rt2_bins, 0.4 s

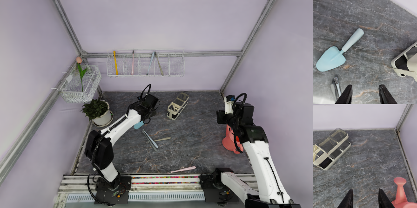R 300 -315 288, 81 -3 -59, -3 -100 0, 36. L 382 104 178, 57 -3 -82, 33 -91 26, 39. Camera -114 54 884, 63 -1 -78, -1 -100 0

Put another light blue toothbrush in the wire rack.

0 128 128 128 128 128 128 155 83 119 77 152 161 160 146
